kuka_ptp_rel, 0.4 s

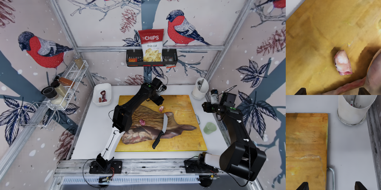R joints -22 73 59 -34 -14 -15, 344 -393 197, 70 0 -72, -1 -100 0, 53. L joints -36 136 135 -62 9 10, 431 -58 141, 25 -38 -89, -77 -64 6, 60. Camera -126 62 876, 65 0 -76, -1 -100 -1

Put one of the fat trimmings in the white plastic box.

L: PTP_REL {A1 -0.08, A2 -0.53, A3 -1.23, A4 0.87, A5 0.16, A6 0.13}
L: GRIP(60.7)
